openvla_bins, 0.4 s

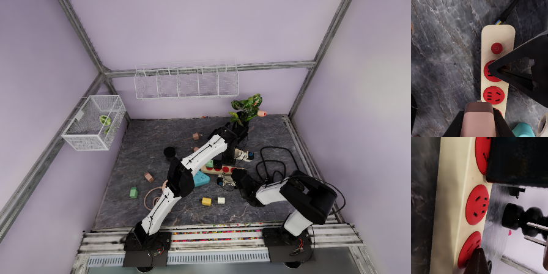R 164 182 915, -10 -35 93, -10 -93 -36, 0. L 128 125 882, 17 52 84, -16 86 -49, 27. Camera 876, -3 -62 -78

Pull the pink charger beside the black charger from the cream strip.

128 126 127 129 127 129 0 130 127 127 129 130 127 0
